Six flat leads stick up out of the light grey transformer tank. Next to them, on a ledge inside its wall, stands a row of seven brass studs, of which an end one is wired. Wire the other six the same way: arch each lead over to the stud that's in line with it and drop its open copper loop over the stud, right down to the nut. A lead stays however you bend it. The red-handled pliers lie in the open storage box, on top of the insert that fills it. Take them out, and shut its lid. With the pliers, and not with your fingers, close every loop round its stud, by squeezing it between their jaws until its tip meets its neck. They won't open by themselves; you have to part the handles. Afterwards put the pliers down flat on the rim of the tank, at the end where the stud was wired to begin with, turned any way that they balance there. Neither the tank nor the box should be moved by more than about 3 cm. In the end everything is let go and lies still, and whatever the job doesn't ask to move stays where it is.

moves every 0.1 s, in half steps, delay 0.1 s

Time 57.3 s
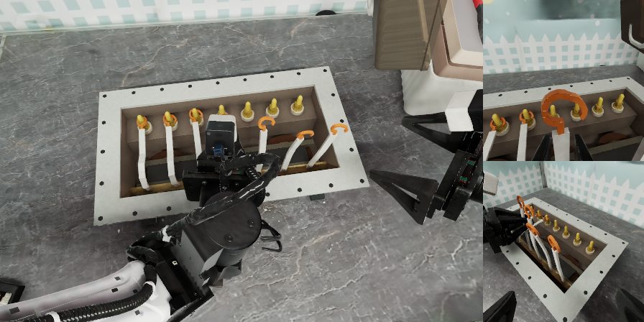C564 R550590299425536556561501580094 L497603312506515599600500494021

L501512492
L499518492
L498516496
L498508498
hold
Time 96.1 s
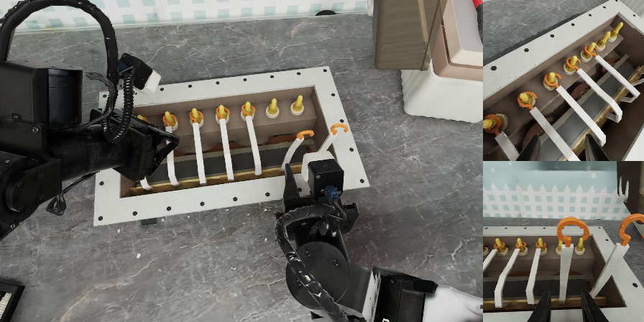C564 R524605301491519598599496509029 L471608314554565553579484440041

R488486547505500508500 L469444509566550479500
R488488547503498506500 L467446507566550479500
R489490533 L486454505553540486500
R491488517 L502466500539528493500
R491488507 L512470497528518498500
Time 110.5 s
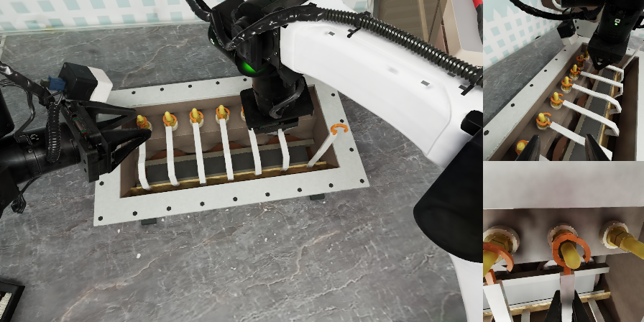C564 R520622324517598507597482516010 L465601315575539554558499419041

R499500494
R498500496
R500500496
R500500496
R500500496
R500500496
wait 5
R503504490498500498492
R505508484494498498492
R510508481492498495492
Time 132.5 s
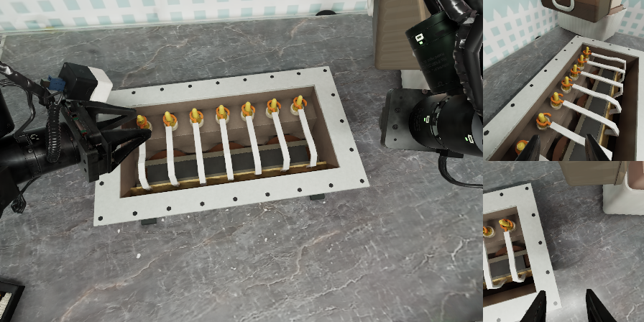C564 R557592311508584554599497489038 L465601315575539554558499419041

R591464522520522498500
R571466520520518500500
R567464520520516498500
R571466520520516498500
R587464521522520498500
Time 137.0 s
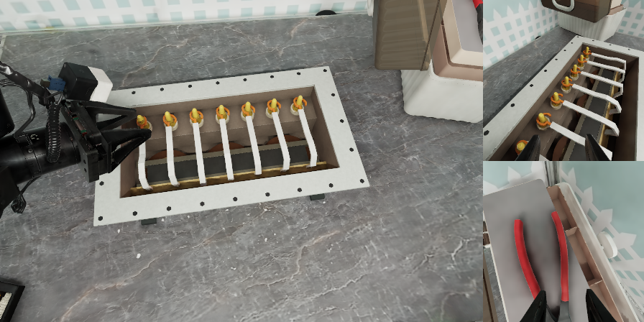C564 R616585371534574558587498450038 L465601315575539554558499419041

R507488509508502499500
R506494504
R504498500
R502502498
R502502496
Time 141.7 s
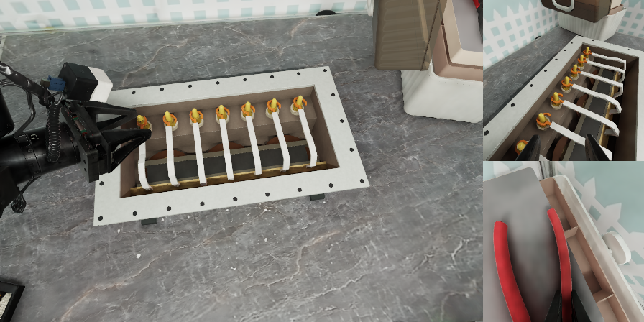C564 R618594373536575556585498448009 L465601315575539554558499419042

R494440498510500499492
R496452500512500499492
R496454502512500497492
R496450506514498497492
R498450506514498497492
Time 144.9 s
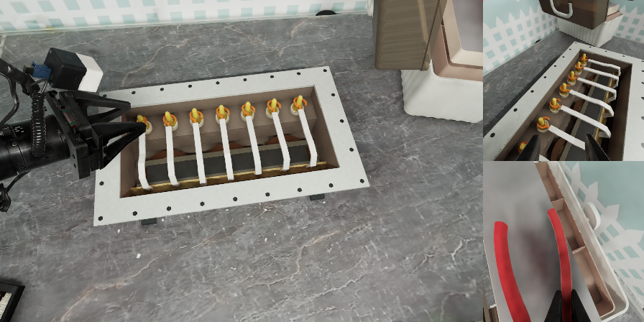C564 R614587353534573559587498451009 L465594313575539554559499419042

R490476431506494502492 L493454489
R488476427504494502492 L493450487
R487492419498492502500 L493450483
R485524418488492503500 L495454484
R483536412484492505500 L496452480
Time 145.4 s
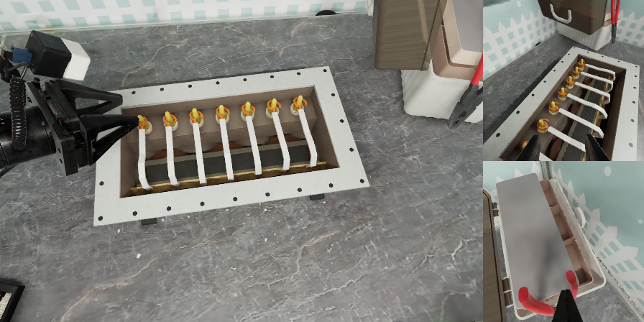C564 R612577340534566567589501454000 L464587312574540554559498419042

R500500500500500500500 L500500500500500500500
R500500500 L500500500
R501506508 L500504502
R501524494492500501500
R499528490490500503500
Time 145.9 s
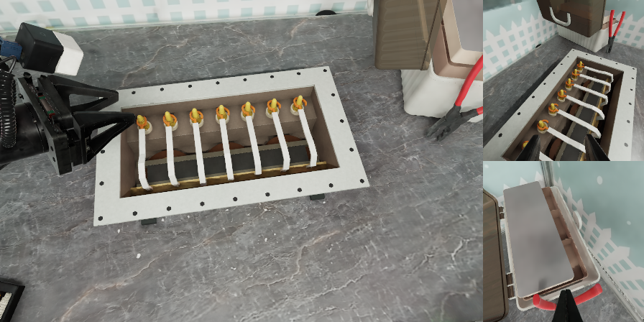C564 R612573339534562571589503454000 L464585311574540554559499419042

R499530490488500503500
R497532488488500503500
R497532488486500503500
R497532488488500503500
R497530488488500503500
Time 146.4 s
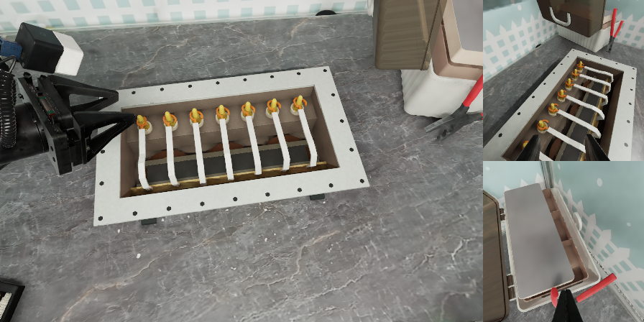C564 R612573339534562570589503454000 L464585311574540554559499419042

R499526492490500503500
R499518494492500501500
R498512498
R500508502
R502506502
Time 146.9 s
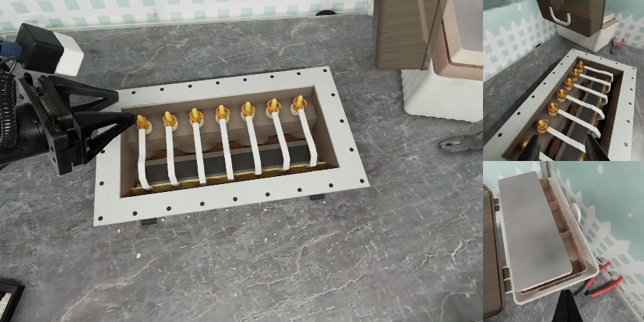C564 R612576337534566567589501454000 L464586311574540554559498419042

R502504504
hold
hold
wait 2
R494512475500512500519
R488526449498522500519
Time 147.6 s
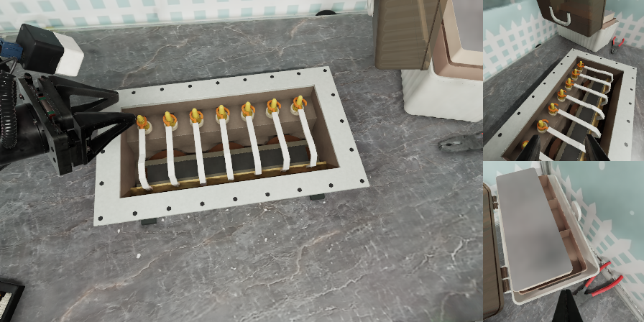C564 R612577337534567566589501454005 L464586311574540554559499419042

R488534431498530500514
R487522421502536498519
R493514417504542498519
R495516419504542498510
R502534424502546498514
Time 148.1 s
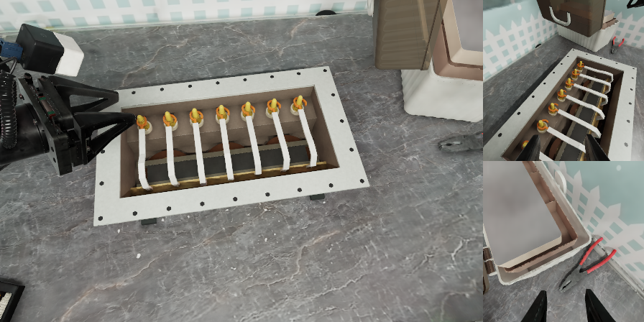C564 R607587324544570557580499440037 L464586311574540554559499419042

R510548429500550498513
R513544443500544496507
R521550462500542496500
R528558478500542496500
R531572489498542496500
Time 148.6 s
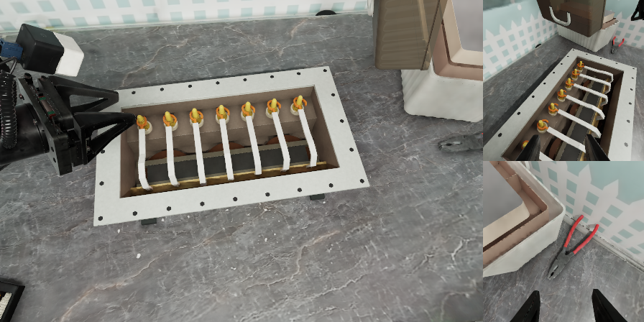C564 R608598315556571543563496423050 L464586311574540554559499419042

R532578497500540496500
R532574503504540494500
R534570507506540495500
R528544506506530495500
R526540506508522495500
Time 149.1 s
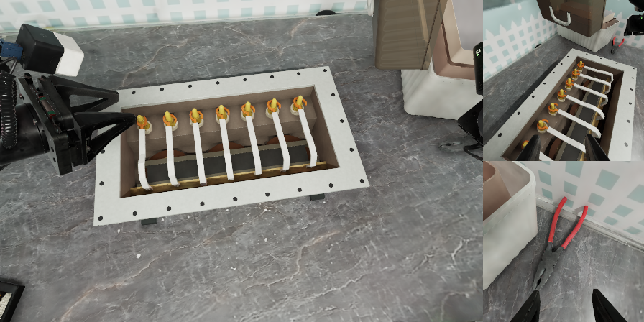C564 R612616316563573527547492412050 L464586311574540554559499419042

R526538506508514495500
R522530504507510493500
R518534503502506494500
R515530507504506494500
R517530507504504494500
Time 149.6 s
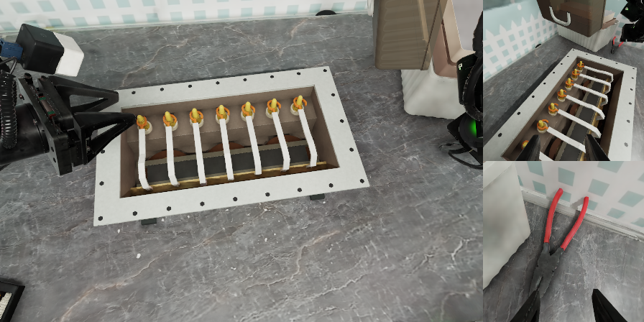C564 R614623317564572526543494410050 L464586311574540554559499419042

R516524503502504494500
R514518501501504494500
R512514503501504494500
R512516501501504494500
R512516499499504494500
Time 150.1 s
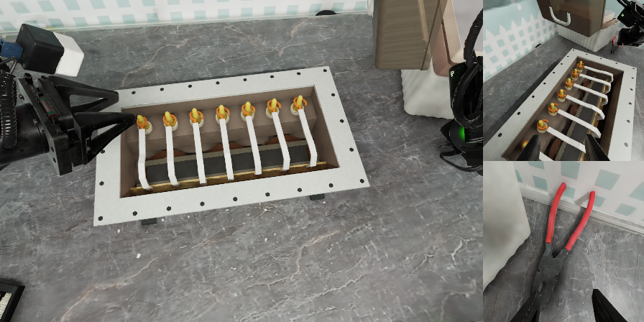C564 R614628319564572527542495410050 L464586311574540554559499419042

R514516497499504494500
R514516497499504494500
R514516495499504494500
R512510495499502494500
R513504493499502494500
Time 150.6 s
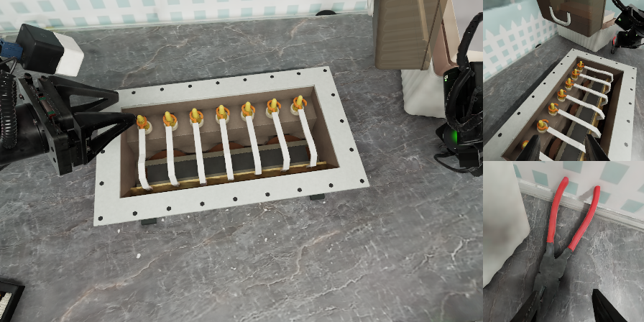C564 R615631320565571527542496409050 L464586311574540554559499419042

R511500493499502494500
R511498491497502494500
R511498491496504496500
R511500489496504496500
R511500491496502496500
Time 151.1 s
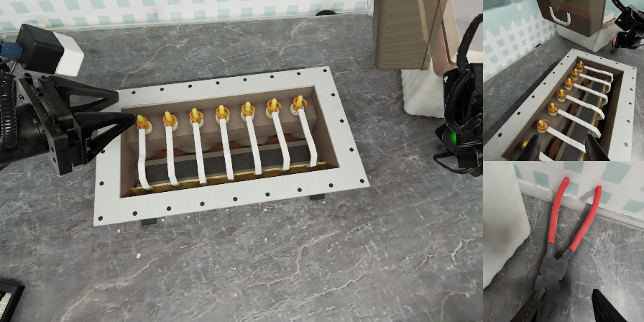C564 R615631320565571527542496409050 L464586311574540554559499419042

R507500491496502496500
R504500494
R500500496
hold
hold
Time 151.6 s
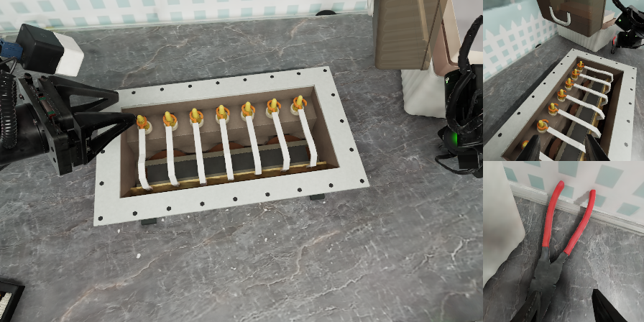C564 R616631319567570526541494409050 L464586311574540554559499419042

hold
hold
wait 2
R502508518504500500500
R507516537506500499500
R508522547510500499500
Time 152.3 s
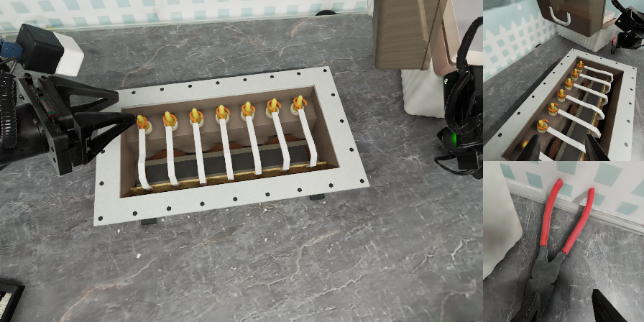C564 R616634319567570524541492409050 L464586311574540554559499419042

R509518555514500499500
R508514547516500499500
R505526535512498501500
R502526520506498502500
R499522512
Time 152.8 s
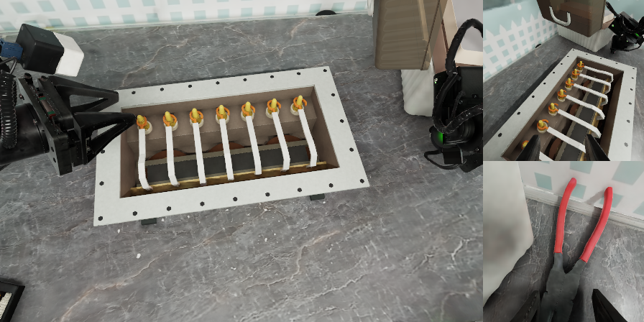C564 R618638325569567527540496409050 L464586311574540554559499419042

R500510496
R503504484
R506504474
R507502464
R509498461498498504495
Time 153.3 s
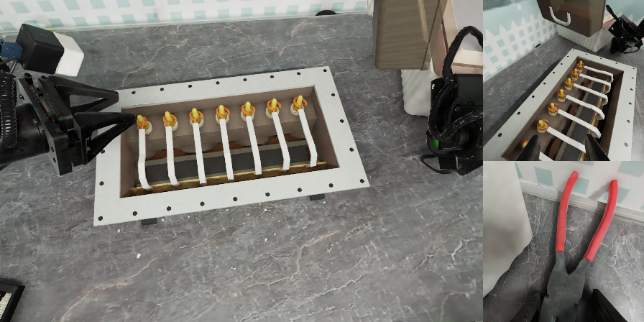C564 R618640324568567529541498409050 L464586311574540554559499419042

R511498459498498504495
R511498469
R508498471
R508498475
R508498471
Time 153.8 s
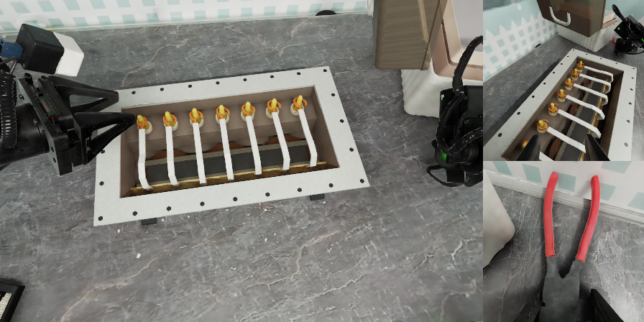C564 R619640319568567530541498409046 L464586311574540554559499419042

R508498471496500502495
R508498471496500502495
R508498471
R508496473
R508496477
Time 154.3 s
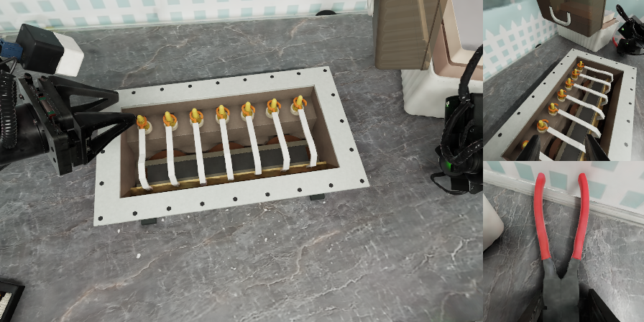C564 R620640315568568529542498409042 L464586311574540554559499419042

R505496484
R505496486
R503496488
R503496488
R503498490
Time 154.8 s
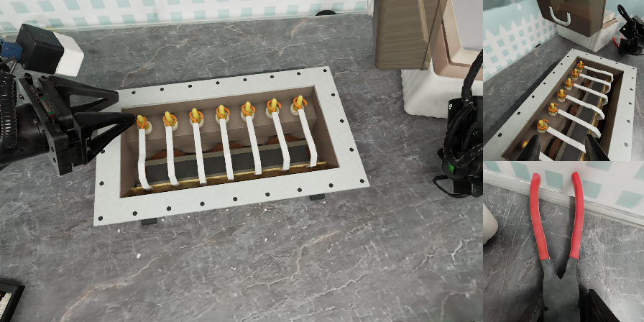C564 R620639314567568529542497409042 L464586311574540554559499419042

R502498494
hold
hold
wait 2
R498476504
R498454506
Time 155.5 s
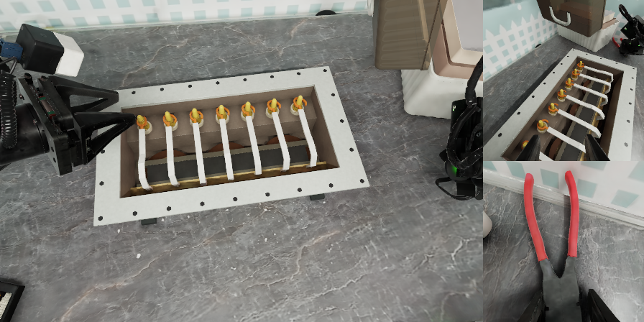C564 R620639312567569528541496409041 L464586311574540554559499419042

R483430509504496496508
R472414518507494491508
R444404519510484481511
R418398519510478473507
R406392514513474467510
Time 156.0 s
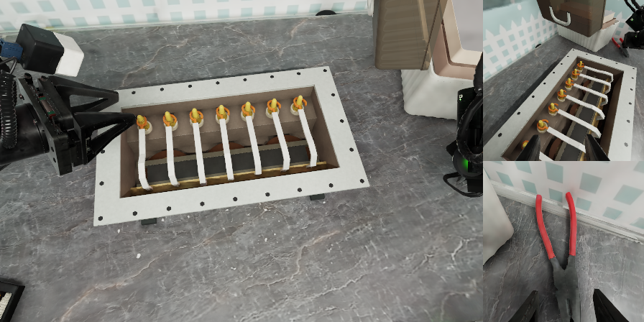C564 R613625312569564534549494413055 L464586311574540554559499419042

R409388510515476465507
R413384509517478463511
R413380511517480463507
R412382515517480463510
R410386521519480461507
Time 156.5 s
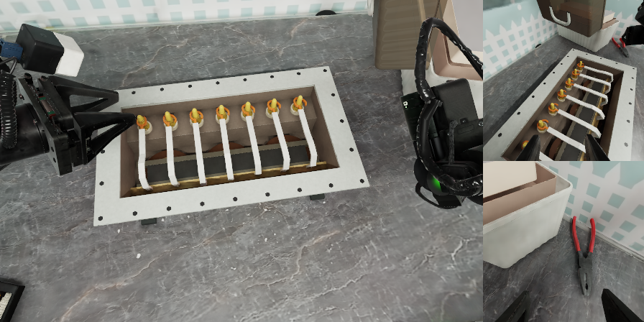C564 R593606314571547553565487425070 L464586311574540554559499419042

R413398529519480463509
R417408535517482465506
R422422546515484469508
R421434554512484471505
R434448549512486477500
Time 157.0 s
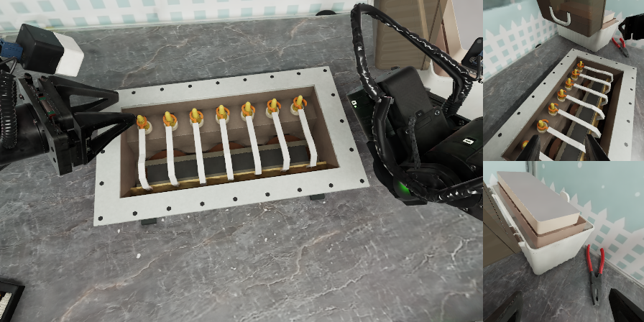C564 R578592319570529566571478434083 L464586311574540554559499419042

R429448552514486481506
R429448554515486483506
R425448556515486485500
R442458543515488491500
R446460540515490493505
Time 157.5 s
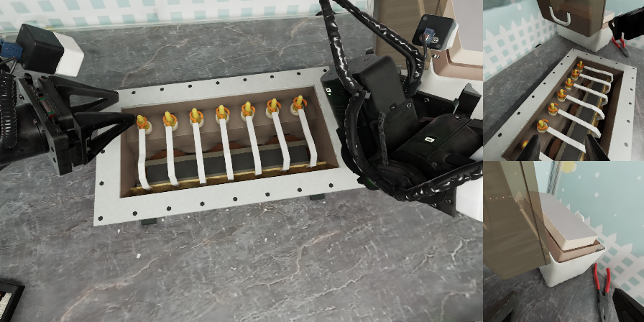C564 R569587327567519572574469440089 L464586311574540554559499419042

R451460536514492497505
R449466534512492497500
R451470530512492497500
R456470526512492499500
R458472525512492501500
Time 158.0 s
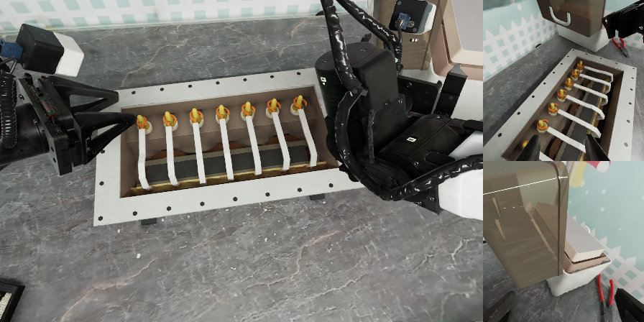C564 R564584331565514575574466442093 L464586311574540554559499419042

R460476523512492501500
R458478523512492503500
R458478523512494503500
R464480519512494503500
R468482517512496505500
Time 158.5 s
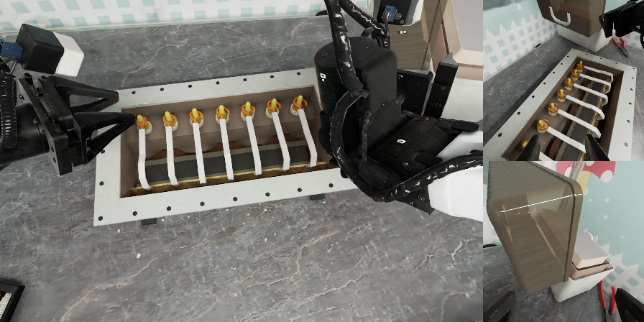C564 R562582333563511577574464444093 L464586311574540554559499419042

R473482514511496507500
R473486512509496507500
R473488510509496507500
R475488510509496509500
R479488510509496507500
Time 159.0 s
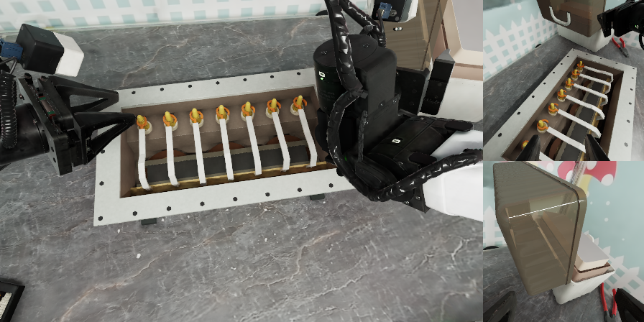C564 R560581333562510578575465444093 L464586311574540554559499419042

R487490507507498507500
R494494503504500504500
R496498502
hold
R500506498
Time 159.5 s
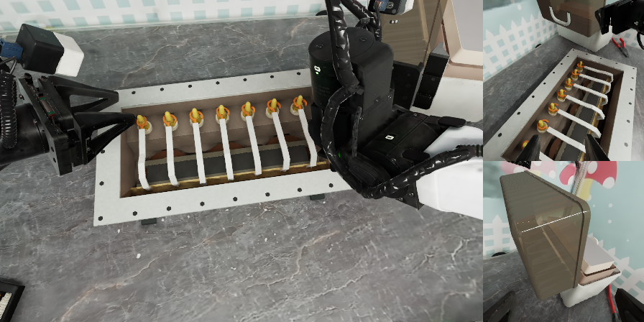C564 R558579335561509578577470443093 L464586311574540554559499419042

R502506498
R502506498
hold
hold
hold
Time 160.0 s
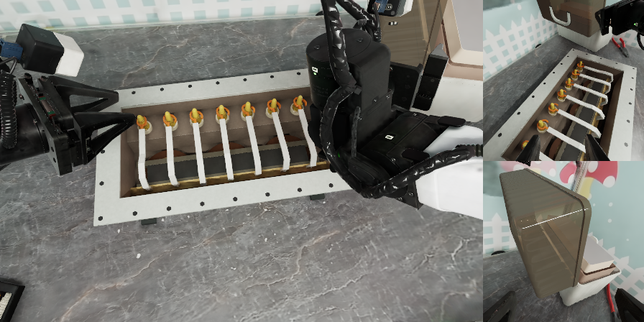C564 R558580334562510578576468444093 L464586311574540554559499419042

hold
hold
R504500526
R508500553
R512496571
R520490576504496504500
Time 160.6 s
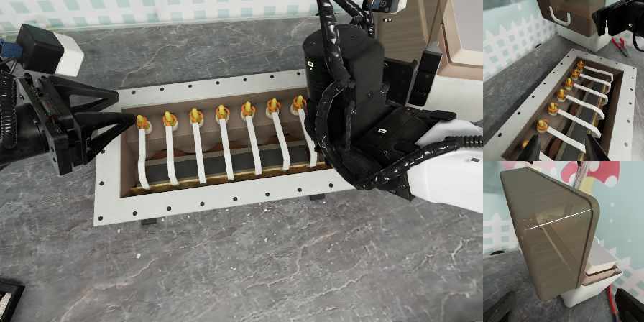C564 R559581339563510577575467443093 L464586311574540554559499419042

R528478551505494514500
R534470529508492523500
R539466511507492531500
R546460500507494535500
R550456500513484531500
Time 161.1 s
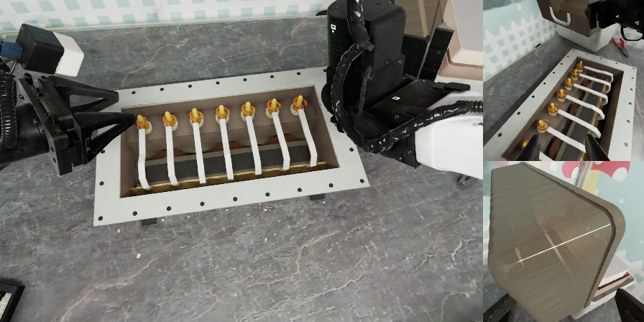C564 R564581346560517579580474445093 L464586311574540554559499419042

R554456503522476528500
R552462506528466524500
R545468512531458519500
R539468517531454515500
R535464517533452513500
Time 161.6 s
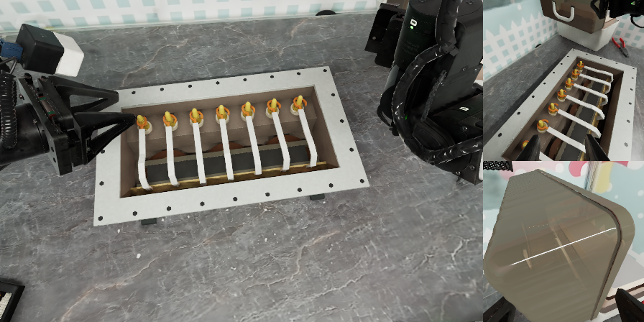C564 R572579347540517590591492460093 L464586311574540554559499419042

R533458515533450513500
R533456513535450513500
R542454504532464525500
R549456496529480537500
R557460491526490546500
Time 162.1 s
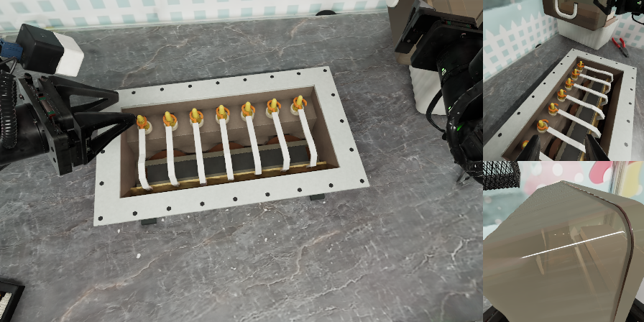C564 R580578350516510598598508483093 L464586311574540554559499419042

R563466487524496554500
R568476484521500556500
R566486479517500556500
R562496479516500553500
R558506477514498553500
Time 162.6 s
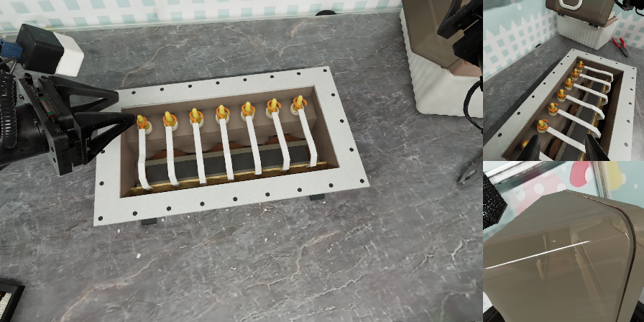C564 R593576349516505599590541484093 L464586311574540554559499419042

R552514476512496553500
R548520474512496553500
R542524473512494553500
R536526473512494553500
R530526474514492553500
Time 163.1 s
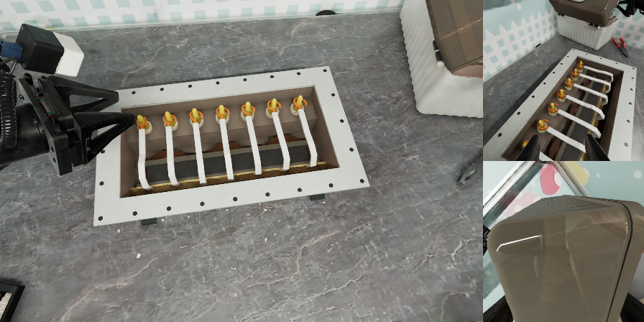C564 R605581345519506598570569483093 L464586311574540554559499419042

R528524476516492553500
R522524482516490550500
R515518485518490544500
R509510487521490540500
R507504487523490538500
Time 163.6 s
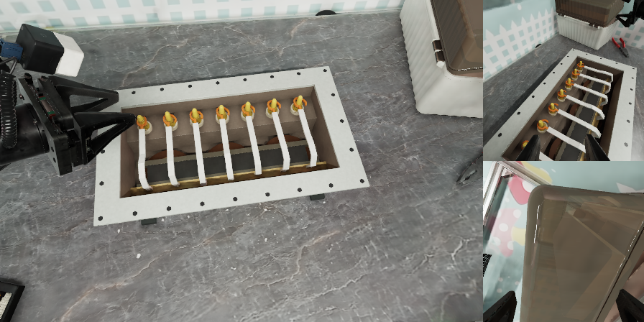C564 R613591342519510598543588483093 L464586311574540554559499419042

R509502487523490536500
R513512485519492536500
R504504476516492525500
R493492469513492513500
R487480463512492503500
